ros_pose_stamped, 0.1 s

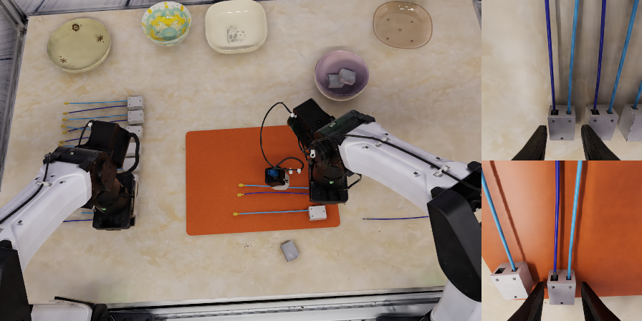R 274 -121 20, -1 -2 -100, 100 -1 -1, 41. L 222 272 27, -1 0 -100, 100 3 -1, 33. Camera 6 12 853, 37 4 -93, 1 -100 -4
right_pose: {position: {x: 0.2738, y: -0.1206, z: 0.0202}, orientation: {x: 0.712, y: 0.702, z: -0.013, w: 0.003}}
right_gripper: {position: 0.0406}
left_pose: {position: {x: 0.2217, y: 0.2718, z: 0.0274}, orientation: {x: -0.697, y: -0.717, z: 0.005, w: 0.003}}
left_gripper: {position: 0.0331}

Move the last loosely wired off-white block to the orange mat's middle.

right_pose: {position: {x: 0.2747, y: -0.1192, z: 0.0165}, orientation: {x: 0.706, y: 0.708, z: -0.007, w: 0.005}}
right_gripper: {position: 0.0409}
left_pose: {position: {x: 0.2200, y: 0.2724, z: 0.0601}, orientation: {x: -0.694, y: -0.720, z: 0.004, w: 0.002}}
left_gripper: {position: 0.0320}
